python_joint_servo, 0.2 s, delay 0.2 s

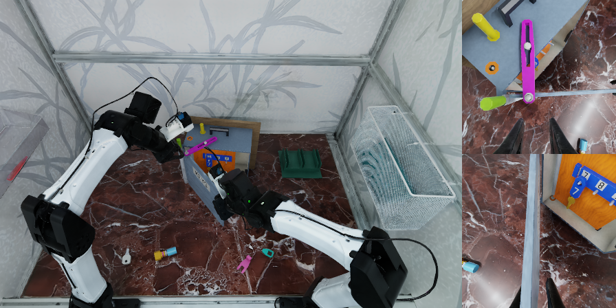R joints 47 80 57 -23 6 6, 283 -27 186, 57 44 -70, 61 -79 0, 14. L joints -20 103 110 -66 19 30, 390 104 280, 34 -47 -82, -82 -57 -2, 27. Camera -151 -43 902, 65 -2 -76, -1 -100 2
right.servo_j([0.815, 1.395, 1.003, -0.393, 0.103, 0.102])
right.gripper.move(0.014)
left.servo_j([-0.349, 1.792, 1.923, -1.159, 0.338, 0.525])
left.gripper.move(0.027)

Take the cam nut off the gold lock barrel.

left.servo_j([-0.343, 1.790, 1.921, -1.173, 0.358, 0.536])
left.gripper.move(0.026)
